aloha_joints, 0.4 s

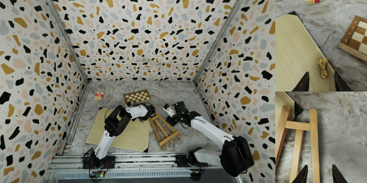R joints 21 73 43 -33 -5 -14, 268 -186 90, 39 25 -89, 59 -81 3, 42. L joints -48 126 88 -64 -54 -104, 345 117 58, 52 62 -59, 76 -65 -1, 41. Camera -117 75 888, 63 -3 -77, -2 -100 2
[-0.846, 2.204, 1.531, -1.109, -0.935, -1.818, 0.43, 0.358, 1.266, 0.748, -0.584, -0.096, -0.251, 0.44]

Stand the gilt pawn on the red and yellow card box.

[-0.847, 2.210, 1.534, -1.116, -0.945, -1.818, 0.42, 0.378, 1.292, 0.791, -0.662, -0.122, -0.266, 0.44]
